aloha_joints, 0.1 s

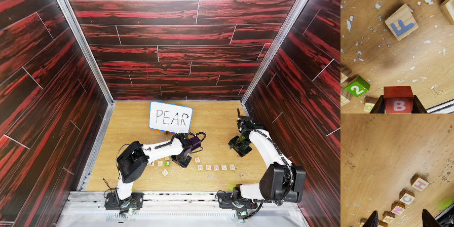R joints -6 81 62 -71 0 52, 228 -322 115, -1 0 -100, -84 -55 1, 51. L joints -60 110 83 -63 1 -26, 178 -2 65, -2 0 -100, -56 -83 1, 30. Camera -112 55 891, 63 0 -78, 0 -100 0
[-1.051, 1.921, 1.448, -1.094, 0.017, -0.450, 0.32, -0.102, 1.408, 1.091, -1.243, 0.001, 0.911, 0.55]

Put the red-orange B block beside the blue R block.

[-1.114, 2.051, 1.637, -1.150, 0.006, -0.816, 0.00, -0.102, 1.408, 1.091, -1.243, 0.001, 0.911, 0.55]
